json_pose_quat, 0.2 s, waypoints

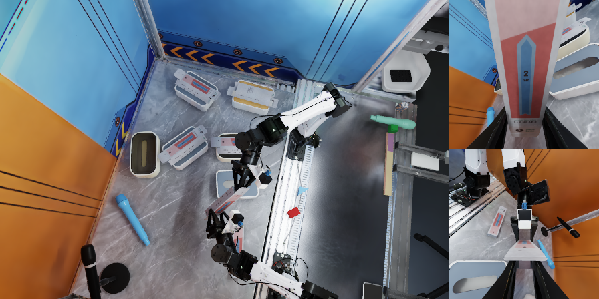R 232 16 283, 12 90 -43, 75 21 63, 25. L 300 110 175, 47 -84 -29, -74 -20 -64, 48. Camera 250 190 1299, 6 -28 -96, -98 -20 0
{"right": {"position": [0.232, 0.016, 0.283], "rotation": [0.174, -0.377, -0.757, -0.505], "gripper": 0.025}, "left": {"position": [0.300, 0.110, 0.175], "rotation": [0.099, 0.501, -0.626, 0.589], "gripper": 0.048}}

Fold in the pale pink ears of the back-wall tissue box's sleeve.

{"right": {"position": [0.234, 0.019, 0.280], "rotation": [0.173, -0.382, -0.756, -0.503], "gripper": 0.024}, "left": {"position": [0.299, 0.108, 0.176], "rotation": [0.100, 0.497, -0.628, 0.590], "gripper": 0.037}}
